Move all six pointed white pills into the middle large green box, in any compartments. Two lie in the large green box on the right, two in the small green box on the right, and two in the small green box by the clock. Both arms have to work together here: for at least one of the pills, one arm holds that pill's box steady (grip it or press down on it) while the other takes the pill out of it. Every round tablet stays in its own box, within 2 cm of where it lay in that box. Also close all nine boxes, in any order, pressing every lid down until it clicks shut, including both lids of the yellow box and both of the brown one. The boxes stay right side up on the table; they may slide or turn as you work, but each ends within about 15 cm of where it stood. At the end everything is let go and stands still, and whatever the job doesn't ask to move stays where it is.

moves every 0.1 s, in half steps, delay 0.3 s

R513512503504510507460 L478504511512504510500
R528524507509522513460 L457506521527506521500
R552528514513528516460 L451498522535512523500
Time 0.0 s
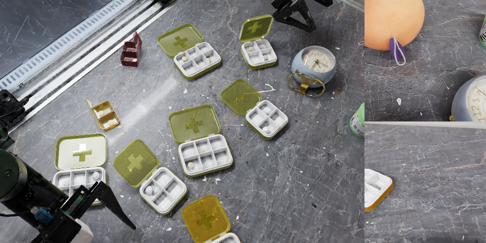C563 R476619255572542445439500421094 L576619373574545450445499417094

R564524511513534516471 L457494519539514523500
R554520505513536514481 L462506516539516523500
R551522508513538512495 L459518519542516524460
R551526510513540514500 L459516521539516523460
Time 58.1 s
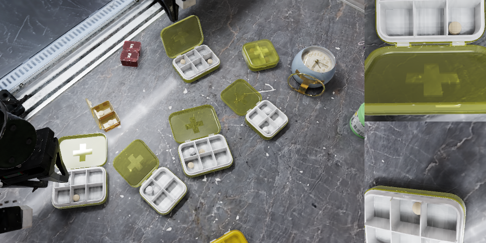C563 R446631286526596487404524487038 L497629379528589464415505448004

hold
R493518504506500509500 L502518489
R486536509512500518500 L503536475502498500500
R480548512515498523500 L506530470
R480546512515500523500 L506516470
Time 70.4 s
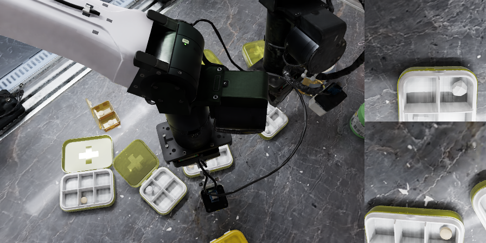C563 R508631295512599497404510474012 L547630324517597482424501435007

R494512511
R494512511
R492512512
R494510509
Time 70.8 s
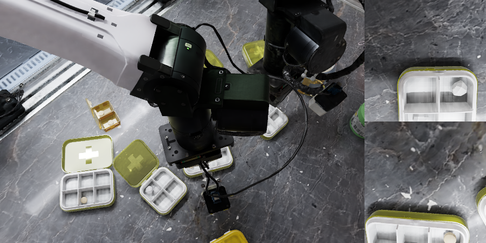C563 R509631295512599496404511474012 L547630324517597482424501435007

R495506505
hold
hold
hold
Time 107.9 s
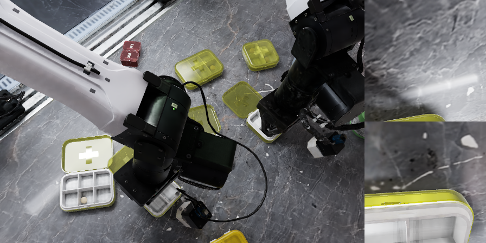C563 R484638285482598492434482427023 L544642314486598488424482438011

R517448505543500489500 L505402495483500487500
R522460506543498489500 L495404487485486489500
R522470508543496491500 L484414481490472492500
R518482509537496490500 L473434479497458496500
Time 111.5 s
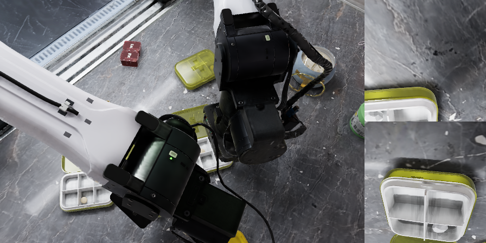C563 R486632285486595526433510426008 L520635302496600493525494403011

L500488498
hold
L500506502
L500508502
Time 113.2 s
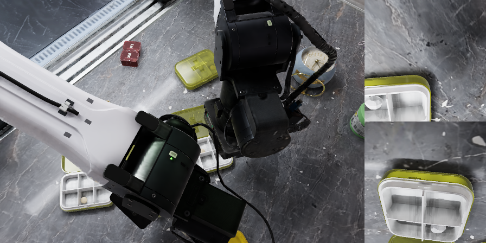C563 R486633285484595525433509426008 L520632301496599491525492403011

R487532505504500511500 L498544511511500502500
R489520504504500507500 L499530506508500500500
R491516504504500507500 L499526506506500501514
R491516504504500507500 L499524504506500501507
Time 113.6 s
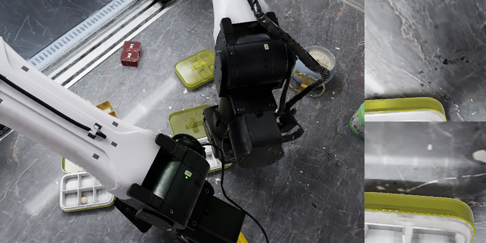C563 R484640286477593528433506426008 L520638303495600496525497403011

R491516504504500507500 L499524504506500501500
R491516504504500507500 L499524504506502501500
R491516504504500507500 L499524506506502501500
R491516504504500507500 L499524504506500501500
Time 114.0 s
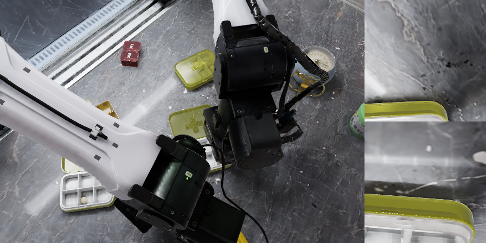C563 R484640286477593528433506426008 L520638303495600496525497403018

R491512504501500506500 L499520504
R492506502 L500504502502500500500
R496502501 L500496500500500500500
R491500504503500505507 L501476496494500499500
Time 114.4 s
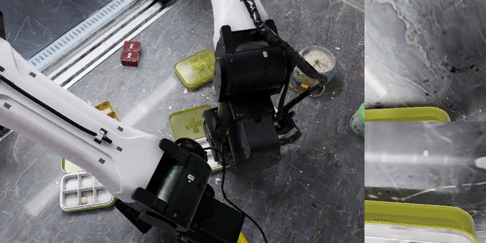C563 R483642286475593529433505426008 L520640303495600498525499403017

R485498507504500507507 L502456491489500498500
R487498507504500507500 L502436489485500497500
R491500504 L503418485481500496500
R493506504 L492394489481504496500
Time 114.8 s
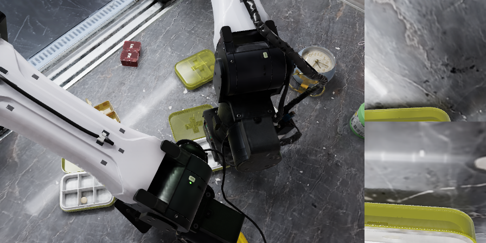C563 R482642286474592529433504426015 L520640303495600498525499403017

R493514504503500505500 L481378496481506498500
R491526506506500507500 L472390502479522498500
R491536508506500509500 L464406505477536497500
R493530507506502507500 L466430513477546497507
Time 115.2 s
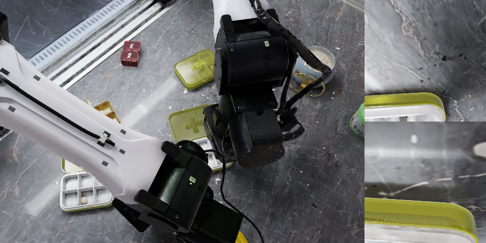C563 R482642287473591530433504426015 L520634302496600494524495403017

R493528506506502507500 L465448509475552497507
R493528506503500505500 L467458507473554497500
R493528506503500505500 L468460503471558498500
R493528506503500505492 L467458501469558498500
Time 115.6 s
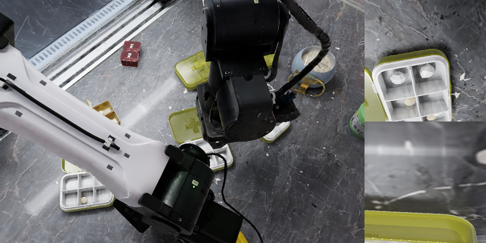C563 R481643287471591531433503426015 L515626307496600491507492401024

R493528506503500505492 L467456499467558497500
R495526503 L465456499467558497500
R495526503 L465458499466560495500
R495526503 L465458499464560495500
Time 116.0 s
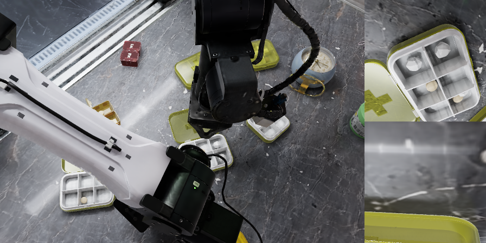C563 R481643287471590531433504426011 L511627311493599488481487403024

R495526503 L467460501464560495500
R502506500500500498490 L465458501464558495500
R507486496496500491490 L465458499464558493500
R511466494493500487504 L465458499464558493500
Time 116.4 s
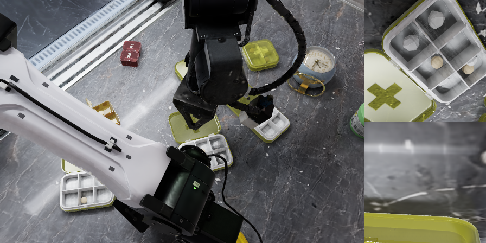C563 R481643287471590531432504426011 L507627314491598483455481413024

R514444491490500482500 L465460499462558492500
R518426488487500476490 L465460499462558492500
R520408488484500471490 L463460499462558492500
R516422491487500476504 L460458496463558491500
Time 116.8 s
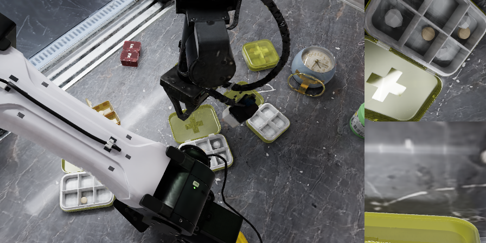C563 R481642287472591531433504426011 L502627318489597477431476432024

R500500500500500500500 L500500500500500500500
R500500500500500500490 L500500500500500500500
hold
R504484499497500495504 L500490498
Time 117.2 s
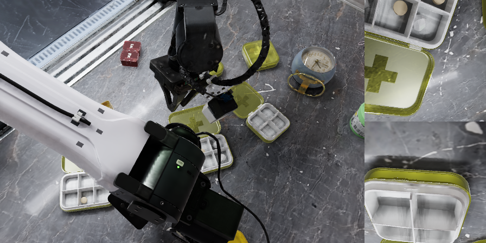C563 R483634286479594527433506426011 L497626320487596474419475448024

R506480499497500495500 L501488496494500501500
R505480497497500495490 L501486496494500501500
R520462506493508493490 L529486492483496487500
R535446513486514493504 L557486490472492475500
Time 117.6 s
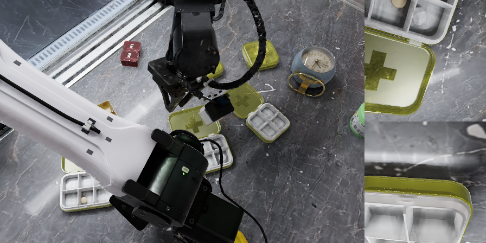C563 R483637286476593528433505426011 L497628321487596477420476445024

R557442519480526490500 L581484496464488463500
R573448528475534487490 L594474491456486456500
R574458532475540487490 L598470488452484453500
R575466527473544487504 L599468484451484451500
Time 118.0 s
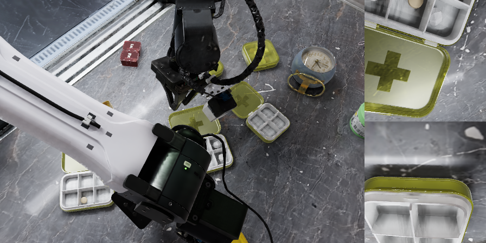C563 R487634287479595525429503429011 L502630324495596473420480444024

R580470522472548483500 L601468483451484451500
R584476520474550483490 L600464481449486449500
R582486522476550482490 L601462483447486450500
R582490524478550484504 L601456483447486450500
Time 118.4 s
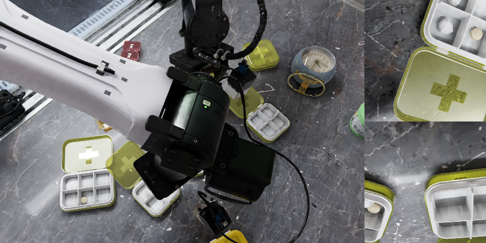C563 R497630292487598516418498443011 L515630328517589458420487441024

R574502522483544485500 L595456485450488453500
R567508517487534486490 L583454485455490458500
R553512510489526488490 L568454484460494463500
R539506500492518491504 L556456482467496470500
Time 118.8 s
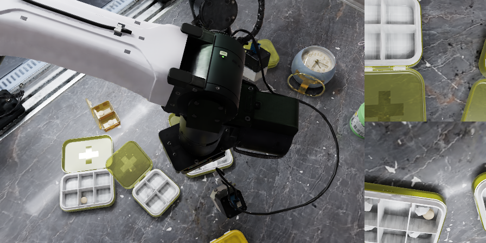C563 R508628297495600508408499461011 L528632332537577447422494437024

R528498496494512491500 L545462483472498475500
R522492496494506491490 L538472486478498482500
R518490496494504493490 L531482490483498485500
R518490496494502493504 L527490492487498488500
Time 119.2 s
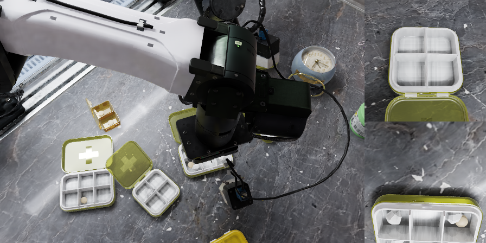C563 R512631299497600506404499471011 L536630334547565441423497436024

R518490496494502493500 L523492493489498488500
R514494499497500495490 L524492495490498490500
R508498500 L524492497490498490500
R506498501499500496504 L522490496490498490500
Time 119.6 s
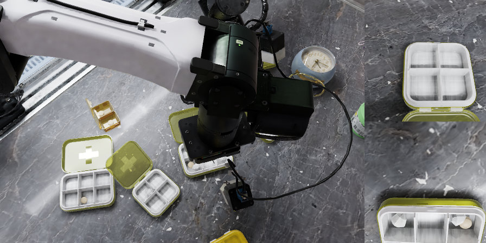C563 R513630298499600505404500472011 L539631334550561439424498436024

L515486493490500492500
R502500500500500498490 L510484490491500494500
L510484490491500494500
R496500501500500502504 L508484490493500495500
